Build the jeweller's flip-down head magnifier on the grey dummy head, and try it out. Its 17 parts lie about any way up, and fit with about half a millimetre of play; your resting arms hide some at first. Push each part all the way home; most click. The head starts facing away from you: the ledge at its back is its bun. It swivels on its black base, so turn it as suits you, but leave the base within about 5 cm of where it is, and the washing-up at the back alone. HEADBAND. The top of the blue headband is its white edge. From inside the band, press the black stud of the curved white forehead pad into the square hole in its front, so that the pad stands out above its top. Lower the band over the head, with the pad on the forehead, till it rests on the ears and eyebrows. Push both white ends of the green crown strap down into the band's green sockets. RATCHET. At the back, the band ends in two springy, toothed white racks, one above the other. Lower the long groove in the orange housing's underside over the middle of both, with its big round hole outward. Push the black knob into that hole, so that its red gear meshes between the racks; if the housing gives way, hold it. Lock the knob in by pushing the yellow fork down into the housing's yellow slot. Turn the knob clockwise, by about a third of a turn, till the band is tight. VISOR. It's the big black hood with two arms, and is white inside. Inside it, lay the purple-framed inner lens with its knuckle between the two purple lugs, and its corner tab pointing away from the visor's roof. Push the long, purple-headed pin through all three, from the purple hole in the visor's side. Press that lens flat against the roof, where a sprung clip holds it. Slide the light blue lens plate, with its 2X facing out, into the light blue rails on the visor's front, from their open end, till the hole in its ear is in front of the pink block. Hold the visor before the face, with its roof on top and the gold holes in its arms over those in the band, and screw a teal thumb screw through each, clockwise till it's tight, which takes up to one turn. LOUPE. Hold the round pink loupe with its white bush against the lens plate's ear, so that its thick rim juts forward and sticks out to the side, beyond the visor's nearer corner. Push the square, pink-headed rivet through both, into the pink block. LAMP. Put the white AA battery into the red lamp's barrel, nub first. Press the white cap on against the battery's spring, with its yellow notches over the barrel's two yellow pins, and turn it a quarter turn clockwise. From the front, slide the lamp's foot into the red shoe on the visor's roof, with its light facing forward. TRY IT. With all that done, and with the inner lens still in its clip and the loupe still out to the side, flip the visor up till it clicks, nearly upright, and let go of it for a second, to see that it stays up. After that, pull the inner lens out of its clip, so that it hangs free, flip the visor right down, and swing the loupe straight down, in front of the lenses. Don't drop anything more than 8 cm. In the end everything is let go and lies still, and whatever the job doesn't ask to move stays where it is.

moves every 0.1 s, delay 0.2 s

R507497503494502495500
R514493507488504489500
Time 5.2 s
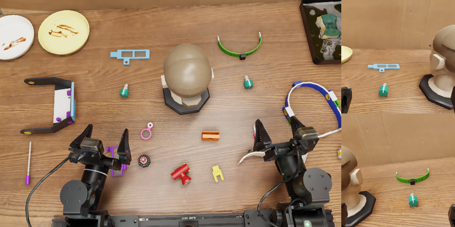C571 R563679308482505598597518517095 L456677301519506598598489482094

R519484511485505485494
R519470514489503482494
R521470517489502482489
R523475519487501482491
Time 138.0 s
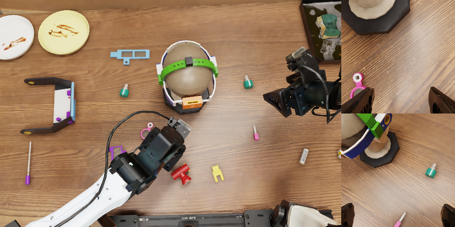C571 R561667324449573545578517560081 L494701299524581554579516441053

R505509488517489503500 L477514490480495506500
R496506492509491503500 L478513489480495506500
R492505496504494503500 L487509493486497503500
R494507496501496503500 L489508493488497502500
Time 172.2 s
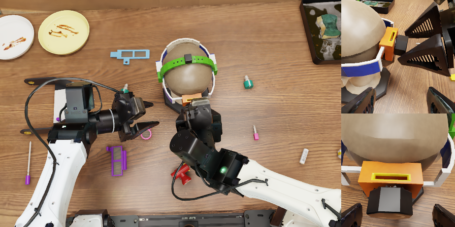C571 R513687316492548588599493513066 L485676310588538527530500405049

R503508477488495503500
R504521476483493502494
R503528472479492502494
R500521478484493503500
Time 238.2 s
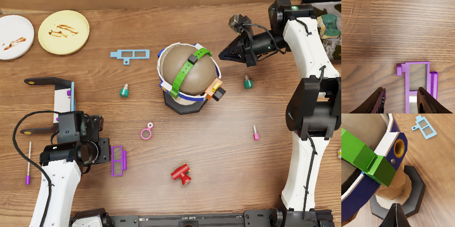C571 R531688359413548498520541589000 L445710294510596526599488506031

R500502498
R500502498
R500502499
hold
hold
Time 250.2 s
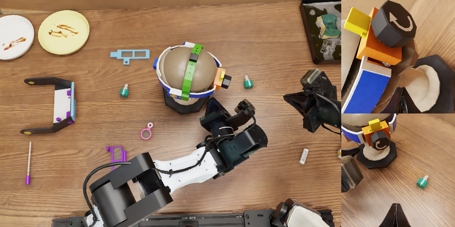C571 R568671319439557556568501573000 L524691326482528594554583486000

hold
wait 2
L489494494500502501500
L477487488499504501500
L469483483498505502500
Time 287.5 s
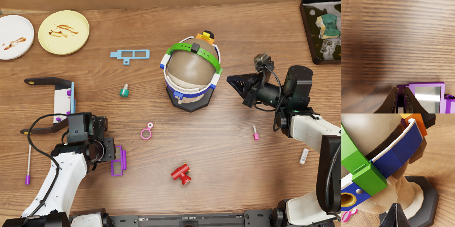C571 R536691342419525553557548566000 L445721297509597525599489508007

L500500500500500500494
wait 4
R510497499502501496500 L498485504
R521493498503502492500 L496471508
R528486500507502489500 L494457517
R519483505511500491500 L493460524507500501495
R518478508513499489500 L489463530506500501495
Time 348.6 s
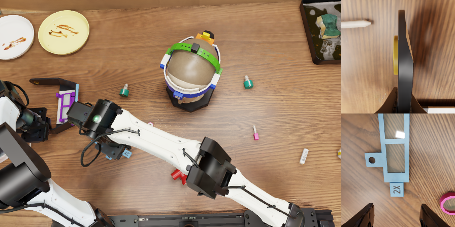C571 R458709297494600499550504587044 L396721311503600501494499600005

R502446522496508519500
R503446523498507519500
R505445523498507519500
R505456516498505515500
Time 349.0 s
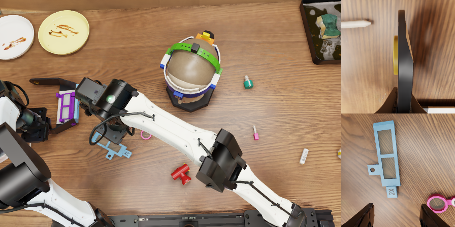C571 R457698305477597497556516582044 L396721311503600501494499600005

R512452521499506516500 L503476501502501501496
R518446528500507518500 L506453501503502502496
R529438533502508519500 L514434506509505505496
R537436536503508518500 L519421516517509510496
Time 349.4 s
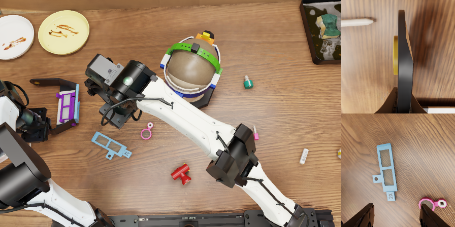C571 R458686313462593499558524578044 L397719309505600499494502600005

R543442532504507516500 L530419520520513511496
R544448529504505515500 L538424517519515510496
R549454525505505513500 L546435513517517508496
R552457524507505512500 L551440510516518506496
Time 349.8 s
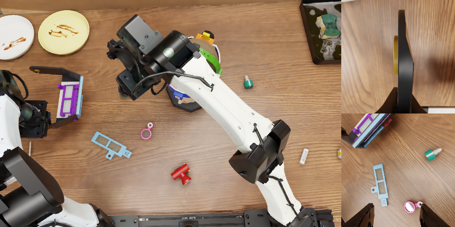C571 R470667328447584510562530572044 L405700311499600508503492600005

R549464517507504509500 L549450507514517505496
R544469511506502507500 L544458504512516504496
R539475508505501506500 L540463504512514503496
R527483504504500505500 L528470502510510503496
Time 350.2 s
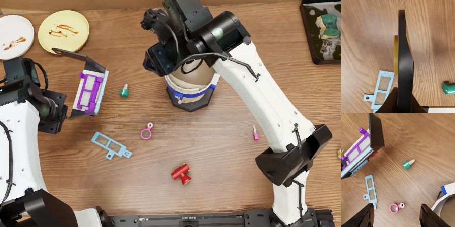C571 R486655338440577522566531569044 L422685313496598519523483596005

R529485504504501504500 L529472501510510502496
R534485502505502504500 L532472499509512502496
R541482504506503504500 L540471498510514502496
R533483502505502504500 L530474499509511501496
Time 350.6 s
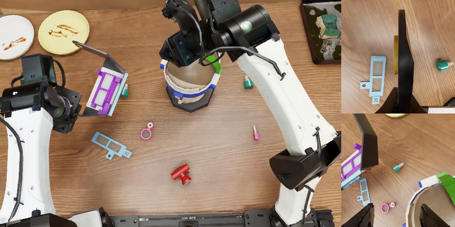C571 R496650342439574528567530568044 L432680313497597524536479591005

R533484500506501503500 L530476498509510500496
R535488499506502503500 L532477496509511500496
R542489499506503502500 L540476495509514500496
R534490498505502502500 L529478495508510500496
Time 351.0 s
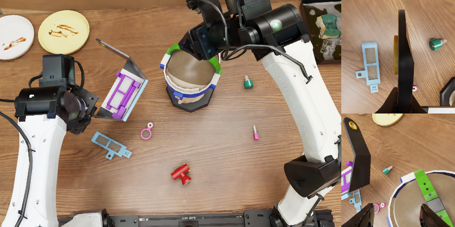C571 R507646345439571536570527566044 L443677313500596527549477584005

R533491495506501501500 L528482495507510500496
R535494494506502501500 L531483494507511500496
R543495494506503500500 L538482492508513499496
R534494494505502501500 L528483493508509498496
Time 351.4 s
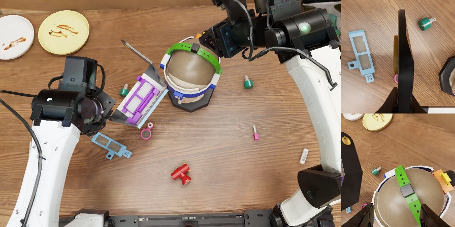C571 R519644346441569543574524563044 L454675311503596529561475575005

R532496492505501500500 L527486493507509499496
R534500491505502500500 L530489492505511499496
R542502490505503499500 L537492490505514499496
R532501490505502499500 L528492493505510499496
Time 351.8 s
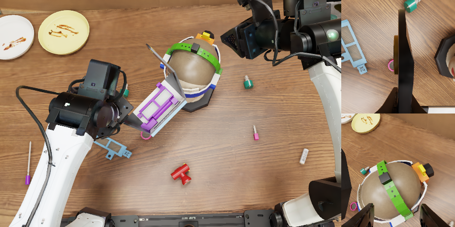C571 R531642347445567550578519560044 L464673309506595531571474565005

R530502488505501499500 L528497493504510499496
R532506486505501498500 L530501492503510500496
R540509485505503498500 L536506490502513501496
R529506487504501499500 L526507491501509501496
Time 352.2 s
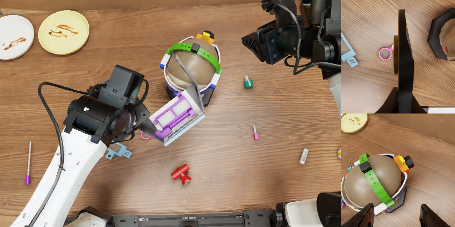C571 R542643345449566555581515556044 L473673307509595531579474556005

R527508484503501498500 L524513491499509503496
R528512482503501498500 L526517490499510504496
R535516480504502497500 L532522488499512504496
R526511484504501498500 L523518489499509503496
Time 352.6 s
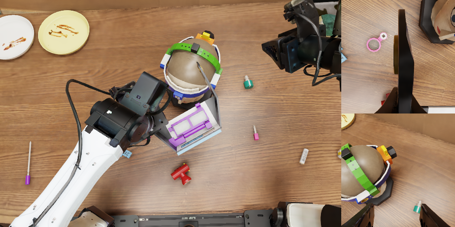C571 R555646342455566561585510552044 L484676305511595529587477543005

R523514483503500498500 L518521491499507504496
R524518480503500498500 L518525492499507506496
R530522477502501498500 L521533490498509508496
R521516481 L515526491498507506496
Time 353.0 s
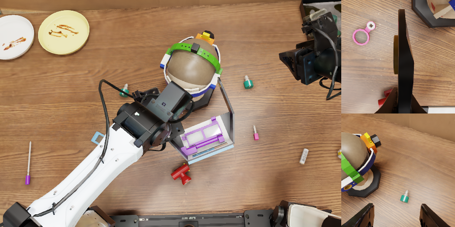C571 R566650338461566565588505547044 L493683302509596526593482533005

R517518481503498499500 L510527493498505506496
R517523478503498499500 L507530495499504507496
R521527474502499499500 L507538494498506509496
R515520480502498499500 L503531493498505508496
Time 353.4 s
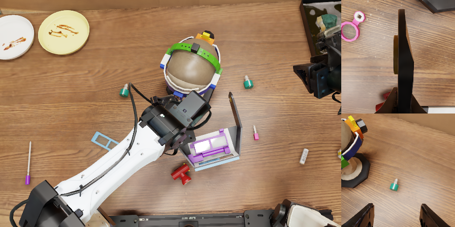C571 R575656333466566567590502544044 L498694300504598522596491526005

R511522480503497500500 L501515495499503504496
R511526477504496501500 L500502498
R513532472503496503500 L501498499
R507524479503496502500 L501498498
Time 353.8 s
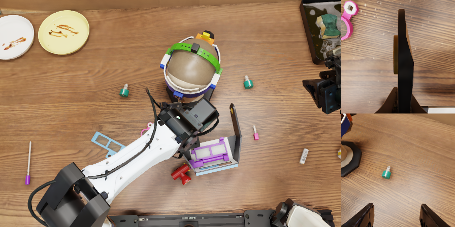C571 R583663326469567568591499542044 L500703299496598518597500523005

R487517490496495505500 L502498499
R470513497489496508500 L501498499
R462515498482499509500 L501498498
R465515500478503508500 L500498498
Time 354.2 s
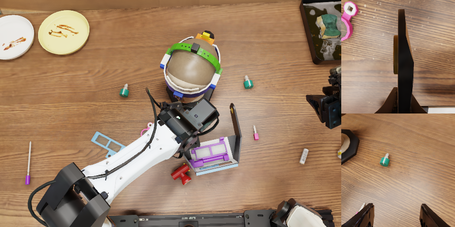C571 R585671321467568565590502544044 L500703299496598518597499523005

R468514498476506505492 L500497498
R469515497475508503492 L500496500
R469514494475509499492 L501496500
R470514492475510496495 L501496500
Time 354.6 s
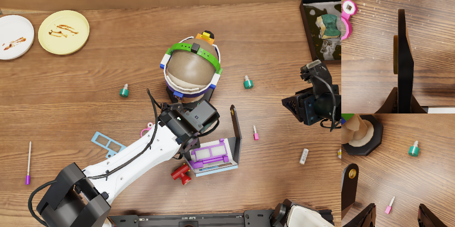C571 R570676319460579546588519544038 L500704299496598518598500522005

R472513489476511493493 L501497500
R474513488477511490495
R475511486479511487493
R475509485481511484495
